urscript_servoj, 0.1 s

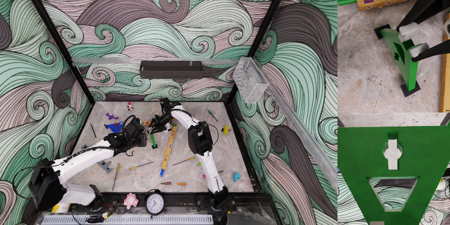R joints 29 138 124 -66 -52 104, 376 49 130, -27 74 -61, -94 -34 1, 38. L joints -42 79 58 -32 -15 -36, 295 91 169, 60 -21 -77, -10 -98 18, 46. Camera -134 -53 896, 65 -1 -76, 0 -100 1
servoj([0.5000, 2.4122, 2.1580, -1.1447, -0.9006, 1.8169]) # right
rq_move(153) # right
servoj([-0.7332, 1.3845, 1.0133, -0.5585, -0.2613, -0.6211]) # left
rq_move(132) # left

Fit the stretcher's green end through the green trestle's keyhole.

servoj([0.4989, 2.4142, 2.1205, -1.1064, -0.9012, 1.8157]) # right
rq_move(255) # right
